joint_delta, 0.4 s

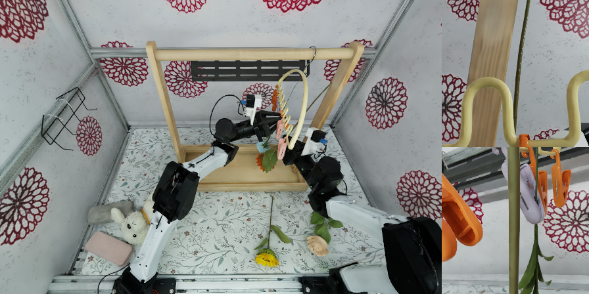R joints 13 84 36 53 -8 20, 418 -179 272, 92 37 12, 39 -87 -31, 3. L joints -34 138 112 64 49 -39, 429 -143 358, 0 -92 40, -99 6 13, 19. Camera -59 59 798, 64 -1 -77, -1 -100 0

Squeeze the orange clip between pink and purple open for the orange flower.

R499498501503501499497 L499502500497501499497
